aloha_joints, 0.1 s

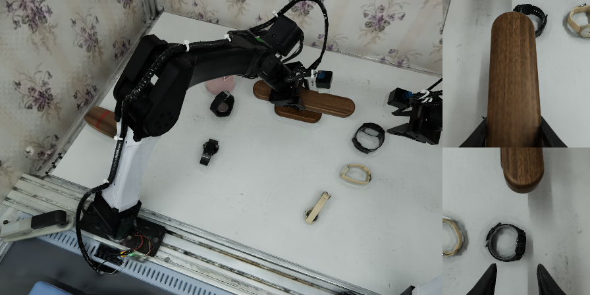R joints -4 112 90 -53 -32 -92, 424 -234 118, 26 53 -81, 96 -2 29, 44. L joints -29 122 97 -30 28 58, 436 -13 104, 24 -64 -73, -96 -3 -28, 49. Camera -100 14 714, 47 17 -87, 33 -94 -1
[-0.499, 2.132, 1.691, -0.525, 0.482, 1.013, 0.52, -0.075, 1.959, 1.566, -0.921, -0.565, -1.611, 0.47]

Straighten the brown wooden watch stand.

[-0.503, 2.177, 1.685, -0.523, 0.493, 1.025, 0.41, -0.075, 1.959, 1.566, -0.921, -0.565, -1.611, 0.47]
